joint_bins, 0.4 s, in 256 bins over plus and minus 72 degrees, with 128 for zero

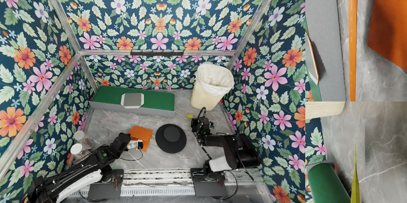R joints 6 83 17 36 3 93, 352 -279 75, 87 3 -50, -50 -1 -87, 7. L joints -50 37 19 -22 -27 67, 209 178 127, 79 -22 -57, -56 14 -82, 3. Camera -146 42 898, 64 -2 -77, -2 -100 1

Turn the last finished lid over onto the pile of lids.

128 140 125 143 128 128 0 128 131 121 137 128 129 0
